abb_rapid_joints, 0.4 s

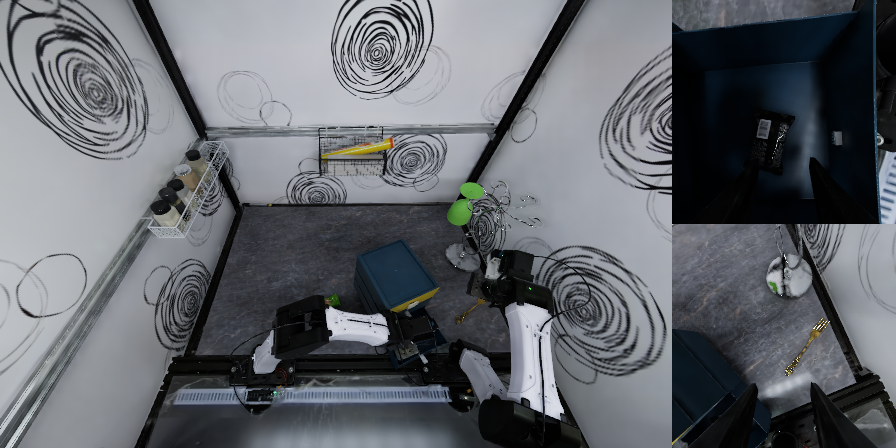R joints -23 48 54 -65 0 0, 189 -381 202, 46 -19 -87, -38 -92 0, 56. L joints -83 117 80 -29 -6 -9, 77 -158 48, 15 -39 -91, -95 -30 -2, 54. Camera -129 73 893, 65 -1 -76, -1 -100 0
T_ROB_R: MoveAbsJ [-22.6,48.1,53.7,-65.4,-0.4,-0.2], vmax, fine, tool0;
T_ROB_R: g_MoveTo 55.5;
T_ROB_L: MoveAbsJ [-83.1,116.9,79.7,-29.4,-5.5,-8.8], vmax, fine, tool0;
T_ROB_L: g_MoveTo 53.6;

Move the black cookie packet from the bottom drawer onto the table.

T_ROB_R: g_MoveTo 55.2;
T_ROB_L: MoveAbsJ [-86.2,120.1,81.8,-27.8,-22.1,-16.7], vmax, fine, tool0;
T_ROB_L: g_MoveTo 40.7;
